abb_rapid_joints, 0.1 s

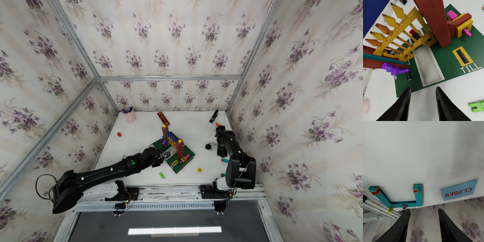R joints -7 85 58 -64 18 -80, 232 -382 88, -3 -30 -95, 96 -28 6, 45. L joints -56 66 37 -15 -13 30, 212 55 126, 57 -45 -68, -82 -29 -50, 41. Camera -128 -71 883, 65 -1 -76, -2 -100 0
T_ROB_R: MoveAbsJ [-6.9,84.7,57.9,-63.6,18.1,-79.6], vmax, fine, tool0;
T_ROB_R: g_MoveTo 45.3;
T_ROB_L: MoveAbsJ [-56.3,65.7,37.0,-15.5,-12.6,30.0], vmax, fine, tool0;
T_ROB_L: g_MoveTo 40.8;

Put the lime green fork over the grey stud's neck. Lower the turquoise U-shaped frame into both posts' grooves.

T_ROB_R: MoveAbsJ [-10.4,84.3,53.2,-60.7,20.8,-85.4], vmax, fine, tool0;
T_ROB_R: g_MoveTo 46.0;
T_ROB_L: MoveAbsJ [-58.7,65.1,39.6,-26.0,-13.8,33.2], vmax, fine, tool0;
T_ROB_L: g_MoveTo 41.5;
